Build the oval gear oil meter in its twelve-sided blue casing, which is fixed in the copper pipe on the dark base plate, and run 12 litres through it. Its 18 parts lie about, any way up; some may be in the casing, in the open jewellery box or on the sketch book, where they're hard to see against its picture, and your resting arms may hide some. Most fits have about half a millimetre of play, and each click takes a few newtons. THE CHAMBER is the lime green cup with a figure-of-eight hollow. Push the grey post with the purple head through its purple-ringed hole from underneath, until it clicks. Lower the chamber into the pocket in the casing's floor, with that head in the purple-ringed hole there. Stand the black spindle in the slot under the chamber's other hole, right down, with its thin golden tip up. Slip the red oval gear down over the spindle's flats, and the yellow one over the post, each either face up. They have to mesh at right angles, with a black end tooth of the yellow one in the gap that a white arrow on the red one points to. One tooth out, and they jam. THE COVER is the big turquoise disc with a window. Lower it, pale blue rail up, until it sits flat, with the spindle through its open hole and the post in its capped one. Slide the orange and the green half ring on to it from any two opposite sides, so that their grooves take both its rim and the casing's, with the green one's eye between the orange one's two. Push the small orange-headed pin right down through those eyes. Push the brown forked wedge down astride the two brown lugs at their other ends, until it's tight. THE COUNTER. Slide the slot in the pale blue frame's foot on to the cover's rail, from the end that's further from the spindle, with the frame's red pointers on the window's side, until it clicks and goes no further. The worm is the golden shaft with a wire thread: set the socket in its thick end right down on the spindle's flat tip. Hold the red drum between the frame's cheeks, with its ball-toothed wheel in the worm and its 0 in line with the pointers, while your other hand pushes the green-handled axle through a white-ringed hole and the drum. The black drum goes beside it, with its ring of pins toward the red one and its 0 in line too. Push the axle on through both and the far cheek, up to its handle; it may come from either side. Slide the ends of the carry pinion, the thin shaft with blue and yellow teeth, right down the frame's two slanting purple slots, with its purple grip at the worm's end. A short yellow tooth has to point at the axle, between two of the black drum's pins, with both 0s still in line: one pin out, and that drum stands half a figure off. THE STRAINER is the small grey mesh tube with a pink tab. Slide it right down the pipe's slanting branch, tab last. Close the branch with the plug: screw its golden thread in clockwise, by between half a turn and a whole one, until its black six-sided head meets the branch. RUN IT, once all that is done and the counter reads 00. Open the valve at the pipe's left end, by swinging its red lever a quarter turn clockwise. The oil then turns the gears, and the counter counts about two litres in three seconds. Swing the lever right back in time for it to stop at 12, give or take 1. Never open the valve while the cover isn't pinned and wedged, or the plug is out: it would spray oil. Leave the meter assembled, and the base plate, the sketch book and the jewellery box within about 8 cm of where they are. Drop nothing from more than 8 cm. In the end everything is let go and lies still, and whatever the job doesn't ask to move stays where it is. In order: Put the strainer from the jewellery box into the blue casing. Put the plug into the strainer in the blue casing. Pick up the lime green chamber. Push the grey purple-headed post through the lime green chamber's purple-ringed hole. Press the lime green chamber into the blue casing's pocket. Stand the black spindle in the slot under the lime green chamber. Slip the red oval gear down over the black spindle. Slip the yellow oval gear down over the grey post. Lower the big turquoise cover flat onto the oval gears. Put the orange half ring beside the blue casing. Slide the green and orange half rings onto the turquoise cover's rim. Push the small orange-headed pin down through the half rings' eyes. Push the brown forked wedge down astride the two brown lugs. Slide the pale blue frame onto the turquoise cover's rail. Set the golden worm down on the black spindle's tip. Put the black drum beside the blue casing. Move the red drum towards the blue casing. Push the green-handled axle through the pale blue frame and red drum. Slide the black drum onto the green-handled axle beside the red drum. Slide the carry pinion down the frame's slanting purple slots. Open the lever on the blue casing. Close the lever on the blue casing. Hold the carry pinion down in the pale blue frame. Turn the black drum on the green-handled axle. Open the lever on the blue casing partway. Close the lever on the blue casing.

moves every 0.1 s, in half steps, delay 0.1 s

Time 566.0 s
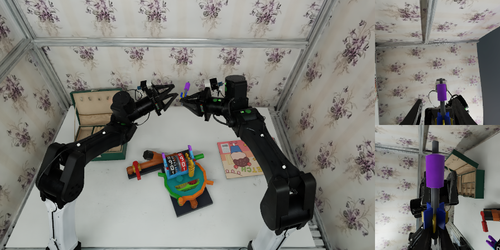C550 R495631386410520539523597503008 L490633404586479546480402492038

R491512543512506509492
R492514539512506509492
R491514537512506509492
R489516534511506507492
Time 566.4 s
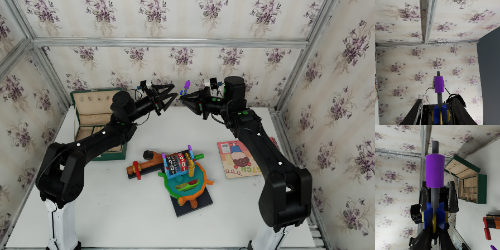C550 R494632390411516542520598504008 L490633404586479546480402491038

R489512531511504504492
R490510523511502504492
R489508519510502503492
R490508516510500503492
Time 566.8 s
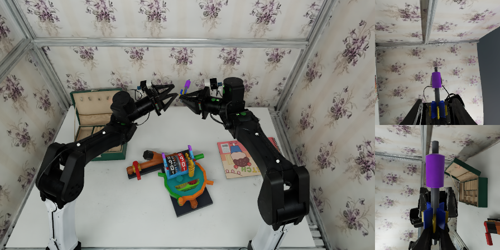C550 R494633392411514544518598504008 L490633404586479546480402492038

R491508515510500503492
R491510515508500501492
R493510513507500502492
R495504509506500501492
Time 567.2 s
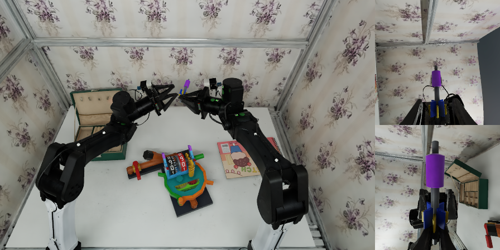C550 R494634393411513544517598505008 L490633404586479546481402492038

R497496505506500501492
R500490503
R500492500
R500494500
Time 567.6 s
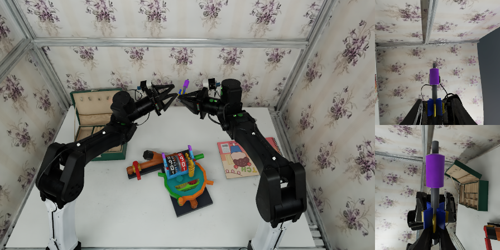C550 R493634394411512544517598507008 L490633404586479546481402492038

R500496500
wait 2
L512498509
L522496518500502500500
L532494521
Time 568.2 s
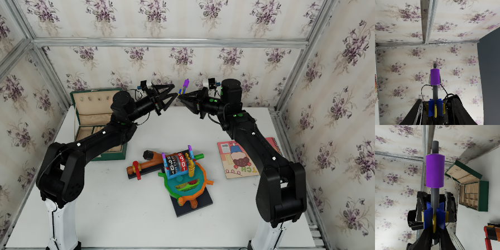C550 R493634394411512544517598507008 L490633405586479546480402491038

L536494517
L535494513
L537492509
L531496504
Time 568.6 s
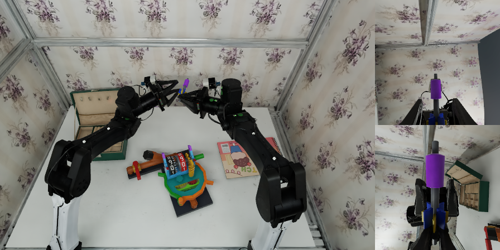C550 R493633394411512544517598508008 L494632409586479546481402491038

L524498504
L522500506
L521498507
L522496506
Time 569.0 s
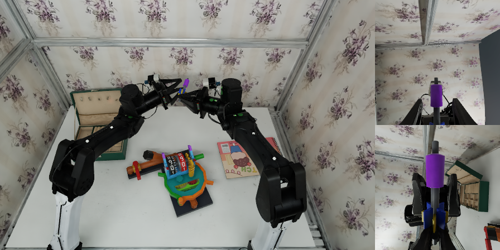C550 R493634394411512544517598508008 L496631410587479545481402492038

L524496504
L521496501
L518498501
L518500501
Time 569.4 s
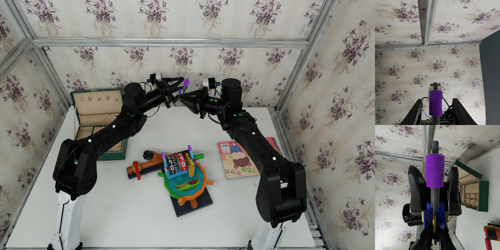C550 R493634394411512544517598508008 L498631411587479545481402492038

L516498500
L513498500
L510498497
L510498497
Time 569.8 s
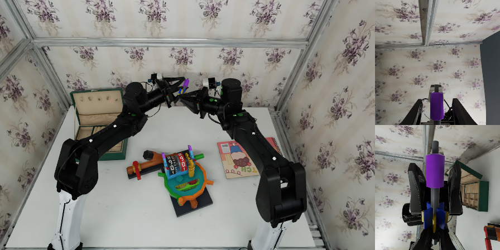C550 R493634394411512544517598508008 L499631412587480546481402492038

L510498497
L510498497
L508498497
L506498498
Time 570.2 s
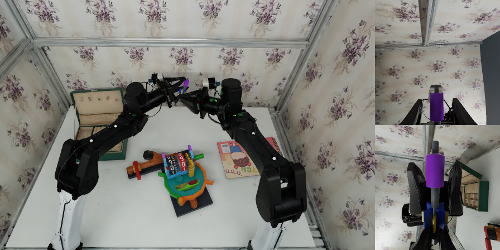C550 R493634394411512544517598508008 L500631411587479546481402492038

hold
hold
hold
hold
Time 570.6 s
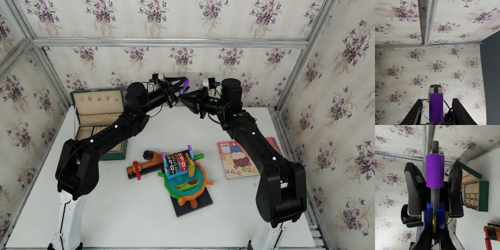C550 R493634394411512544517598508008 L501630411586479546481402492038

hold
L495502504499502498500
L493502508499504498500
L495502507
hold
L494498499499504498486
L494496499499504498486
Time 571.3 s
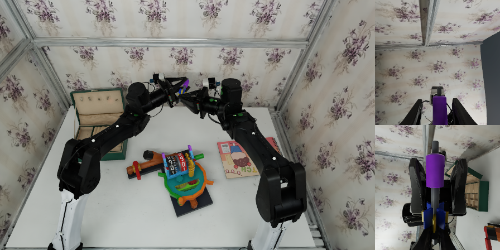C550 R493634394411512544517598508008 L501631412586479546481402492035

L494494499500504500493
L494496499
hold
hold
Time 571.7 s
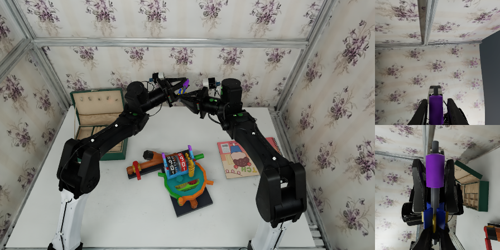C550 R493634394411512544517598508008 L500630412587479545480402492025

L502504499500500500491
L502502499500500500491
L502502499500500500495
hold
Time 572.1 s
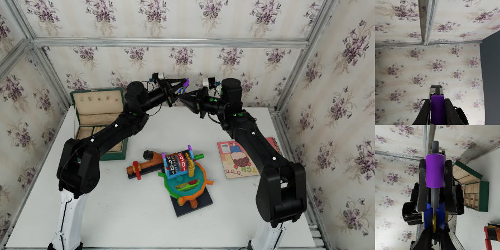C550 R493633394411512544517598508008 L500630412587479544480402493017

hold
hold
L500502500500498500483
L500502500500498500483
L500502500500500500485
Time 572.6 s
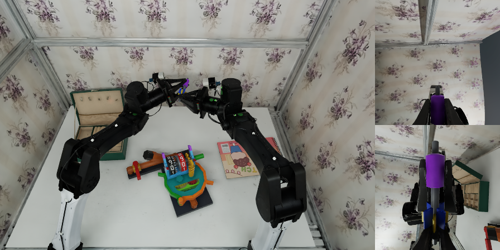C550 R493633394411512544517598508008 L500630412587479544480402493016

L502502499500500500485
L502502499500500500485
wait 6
R496500498
R493502498498498501492
R493502498497498500517
R493502498498498501517
R495500497498498501513
hold
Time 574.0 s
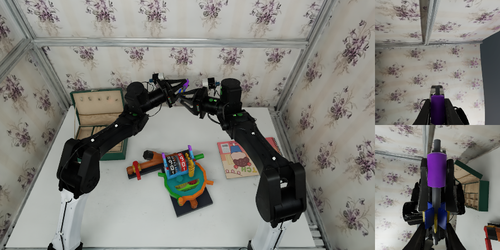C550 R493634394411512544517598508024 L500631412587479544480402493016

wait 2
R518498491
R539496485500500500500
R554494475
R564488465
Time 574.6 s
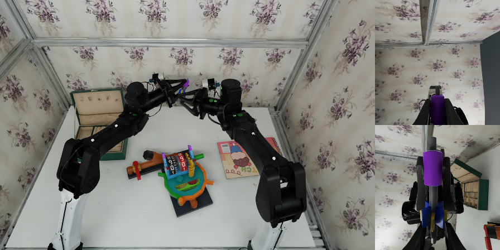C550 R494635394411513543517598506024 L500631412587479544480402493016

R563480448512498486500 L498508481507510509490
R557482437519494472500 L498520461514518517490
R543494418524492463500 L495530445520526525490
R534508404525492457500 L490524432525530529490
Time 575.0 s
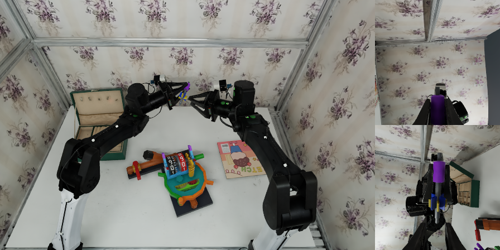C550 R503634390413517545524597509024 L501636410590483540485401492016

R523520396525490457500 L486498424529532528490
R517534395521492458500 L484478418533530525490
R513538413517496464500 L488468426529526521490
R509544414516496465500 L487476429526526520490
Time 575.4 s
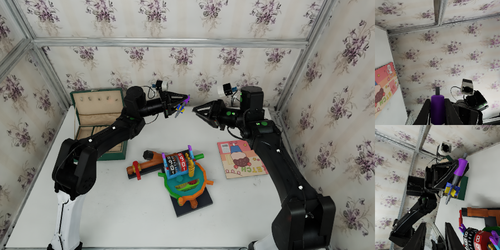C550 R507634376415527545540589523024 L501642402596493526497401484016

R505546412516498465500 L488490433523526523490
R506544414516498465500 L488502436519524524490
R505542412517498466500 L488506436517524525490
R506542414518500465500 L488506433517524525490
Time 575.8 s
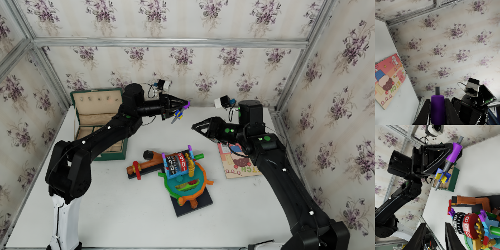C550 R506640363418536545552580530024 L501643394599501514505404473016

R507548418517500466500 L488504433517524522490
R505550419517500466500 L488502433517526522490
R506552424517502466500 L490500432520526522490
R506554429517502466500 L489494435520526520490
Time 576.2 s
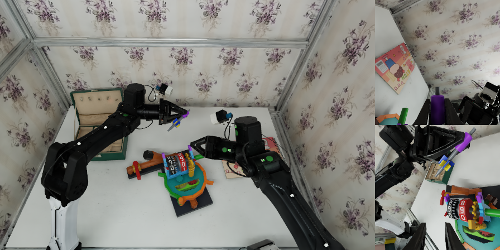C550 R505646349423543546562569538024 L500649388599513504513407466016

R507558431517502464500 L488492433522528521490
R509562434519504462500 L490494429522530521490
R511558446516504465500 L493494432519528518490
R514564453519506462500 L493518432517532522490
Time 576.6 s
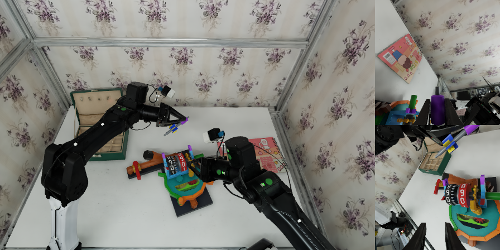C550 R502653336428550548569555546024 L499650382597524496519413455016

R515568460521508458500 L491542433515534526490
R517572469522506457500 L490562442516536530490
R522564486524508459500 L491586446513536536490
R520564512518510471500 L489590457507530535490
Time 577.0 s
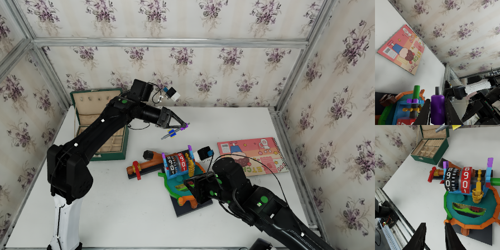C550 R500663328436558551576538553024 L499653376593535486520423440016

R513562523514510482500 L486578463503522530490
R505554529510508490500 L484556467500516523490
R497540528509506495500 L486538473501514517490
R494520522510504500500 L492522481500510513490
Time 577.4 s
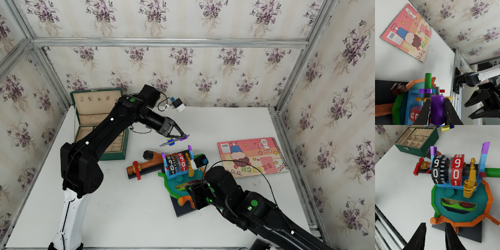C550 R501674330445563554581527551024 L498663372585548478523429433016

R498506514510502503500 L497524487496508508490
R502498509508502501500 L498526491492504506490
R504496505506502501500 L501526494491502505490
R505498503 L501520494492502503490
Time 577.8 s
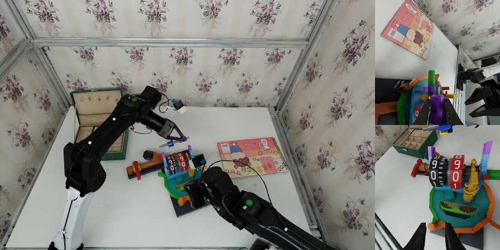C550 R500675331445562556582527551024 L498666372583550477522431431016

R505500503 L499518496492502503490
R507500502 L502520499492502503490
R506502501 L503524500492500503490
R506502501 L503522500492500503490
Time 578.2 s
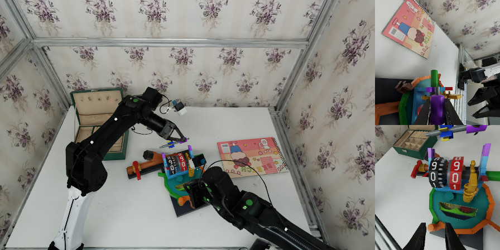C550 R500675332445561557582526551024 L498669373583551476523431431016

L500514497494500502490
L501512494492500503490
L499512493492500503490
L498512491490500503490
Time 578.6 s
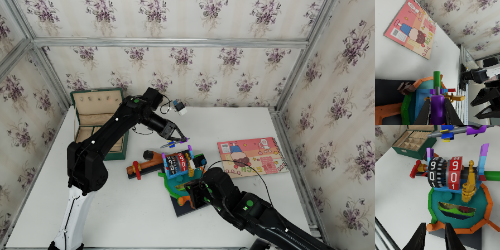C550 R501675332445561557582526551024 L498669374583551477523432430016

L498512491490500503490
L498512491490500503490
L498512491490500503490
L498510491491500502490
L498506491491500502490
L499502493
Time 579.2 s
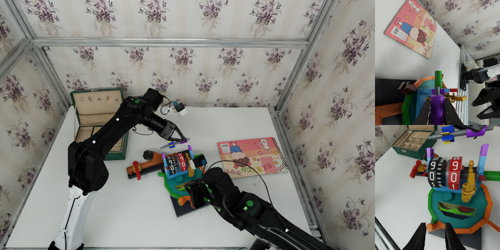C550 R501675332445561557582526551024 L498671374582551476523431431016

L501498494
L500496497
L502494499
L502494499
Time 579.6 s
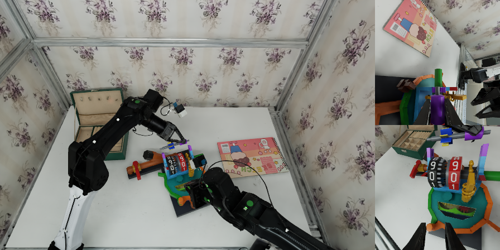C550 R501675332445561557582526551024 L498671373582552475524430433016

L503494500
L503494500
L503494500
L503494500
L501494502
